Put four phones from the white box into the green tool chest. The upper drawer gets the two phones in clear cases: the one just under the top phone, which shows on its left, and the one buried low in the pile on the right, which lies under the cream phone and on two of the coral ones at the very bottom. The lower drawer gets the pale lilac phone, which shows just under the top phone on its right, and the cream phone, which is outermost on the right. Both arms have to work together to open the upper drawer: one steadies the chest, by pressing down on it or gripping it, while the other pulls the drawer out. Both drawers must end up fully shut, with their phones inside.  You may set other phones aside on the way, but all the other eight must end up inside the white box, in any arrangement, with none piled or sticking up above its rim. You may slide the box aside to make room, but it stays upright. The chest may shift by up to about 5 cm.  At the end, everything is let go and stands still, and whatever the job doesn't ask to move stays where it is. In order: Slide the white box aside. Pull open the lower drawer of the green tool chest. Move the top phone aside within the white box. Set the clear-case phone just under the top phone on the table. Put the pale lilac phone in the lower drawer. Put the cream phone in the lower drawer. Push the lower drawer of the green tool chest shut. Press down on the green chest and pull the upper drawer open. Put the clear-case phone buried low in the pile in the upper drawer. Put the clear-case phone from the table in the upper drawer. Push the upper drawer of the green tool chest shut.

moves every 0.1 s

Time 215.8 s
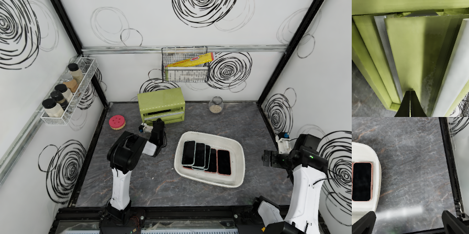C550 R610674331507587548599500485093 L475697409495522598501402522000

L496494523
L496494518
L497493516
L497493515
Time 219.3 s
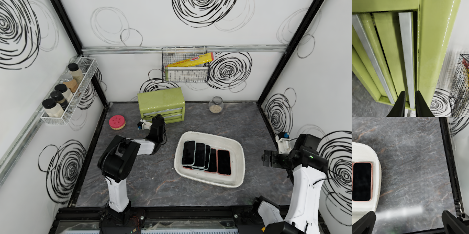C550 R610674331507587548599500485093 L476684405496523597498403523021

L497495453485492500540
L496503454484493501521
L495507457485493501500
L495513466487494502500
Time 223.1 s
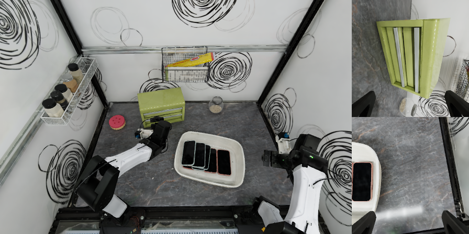C550 R610674331507587548599500485093 L475679384486544589493410544093

done
